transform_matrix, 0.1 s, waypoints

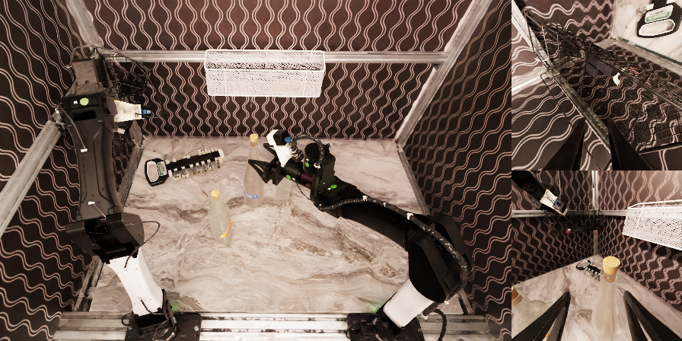R 394 43 302, 58 81 -11, 81 -58 -1, 71. L 459 473 397, 64 48 -60, -68 -2 -73, 32. Camera -125 54 892, 62 0 -79, 1 -100 0
right matrix: 0.069 0.814 0.577 0.394 0.085 -0.581 0.810 0.043 0.994 -0.007 -0.109 0.302; gripper: 0.071
left matrix: 0.361 -0.681 0.637 0.459 -0.877 -0.017 0.480 0.473 -0.316 -0.732 -0.604 0.397; gripper: 0.032

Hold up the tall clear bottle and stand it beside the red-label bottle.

right matrix: 0.111 0.739 0.664 0.431 0.107 -0.674 0.731 0.063 0.988 -0.011 -0.154 0.288; gripper: 0.072
left matrix: 0.408 -0.569 0.714 0.439 -0.876 -0.024 0.482 0.403 -0.257 -0.822 -0.508 0.417
